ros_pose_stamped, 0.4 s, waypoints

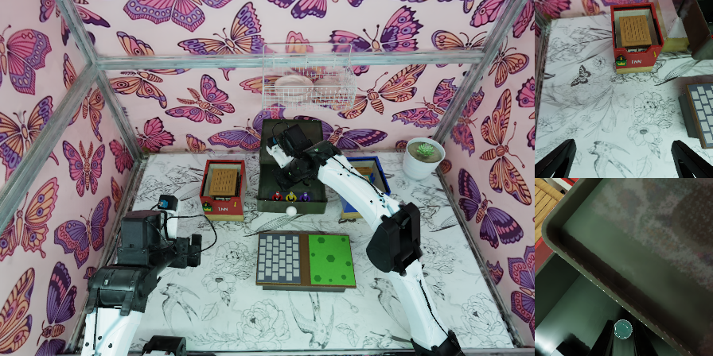R 478 29 171, 43 30 -85, 57 -82 0, 18. L 233 282 255, 71 -9 -70, -13 -99 -1, 86. Camera -123 71 906, 64 0 -77, -1 -100 -1
right_pose: {position: {x: 0.4776, y: 0.0289, z: 0.1710}, orientation: {x: -0.918, y: -0.290, z: -0.259, w: 0.081}}
right_gripper: {position: 0.0184}
left_pose: {position: {x: 0.2328, y: 0.2816, z: 0.2554}, orientation: {x: 0.920, y: -0.063, z: 0.387, w: 0.023}}
left_gripper: {position: 0.0859}

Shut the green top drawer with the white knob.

right_pose: {position: {x: 0.4787, y: 0.0294, z: 0.1719}, orientation: {x: -0.916, y: -0.289, z: -0.265, w: 0.083}}
right_gripper: {position: 0.0252}
left_pose: {position: {x: 0.2328, y: 0.2816, z: 0.2554}, orientation: {x: 0.919, y: -0.063, z: 0.388, w: 0.023}}
left_gripper: {position: 0.0857}
